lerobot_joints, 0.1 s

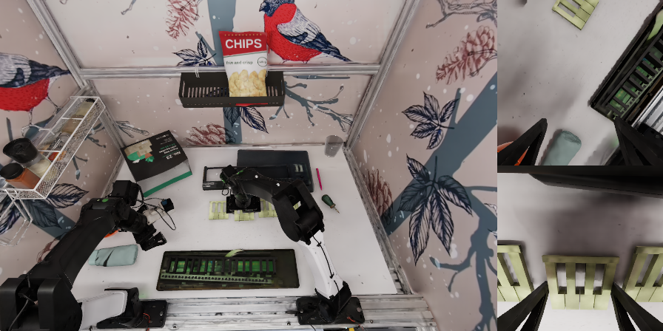R joints 39 129 99 -56 3 36, 356 -39 15, 9 -2 -100, 2 -100 2, 80. L joints -1 70 50 -58 17 53, 228 255 115, 18 -28 -94, -82 -57 1, 89. Camera -131 -52 874, 65 -1 -76, -2 -100 0
{"right_j1.pos": 38.9, "right_j2.pos": 128.9, "right_j3.pos": 98.8, "right_j4.pos": -55.8, "right_j5.pos": 3.4, "right_j6.pos": 36.2, "right_grip.pos": 89, "left_j1.pos": -0.7, "left_j2.pos": 69.7, "left_j3.pos": 50.2, "left_j4.pos": -58.2, "left_j5.pos": 17.2, "left_j6.pos": 52.7, "left_grip.pos": 99}

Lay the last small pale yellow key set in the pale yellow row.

{"right_j1.pos": 38.9, "right_j2.pos": 129.0, "right_j3.pos": 99.2, "right_j4.pos": -54.2, "right_j5.pos": 4.1, "right_j6.pos": 35.7, "right_grip.pos": 81, "left_j1.pos": -0.7, "left_j2.pos": 69.7, "left_j3.pos": 50.2, "left_j4.pos": -58.2, "left_j5.pos": 17.2, "left_j6.pos": 52.7, "left_grip.pos": 100}
